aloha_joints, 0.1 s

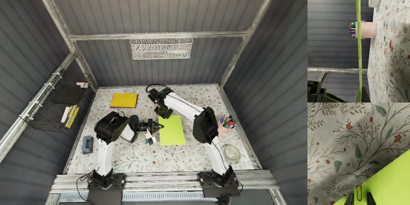R joints 40 130 119 -77 10 78, 362 -31 105, 13 -9 -99, -61 -79 -1, 18. L joints -27 125 39 82 62 89, 288 -12 96, 0 -100 -3, -6 3 -100, 0. Camera -79 23 821, 62 2 -79, -1 -100 -3
[-0.473, 2.174, 0.680, 1.439, 1.084, 1.561, 0.00, 0.694, 2.273, 2.082, -1.337, 0.170, 1.361, 0.19]

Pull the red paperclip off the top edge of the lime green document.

[-0.472, 2.167, 0.682, 1.470, 1.087, 1.556, 0.00, 0.694, 2.280, 2.077, -1.334, 0.165, 1.367, 0.19]
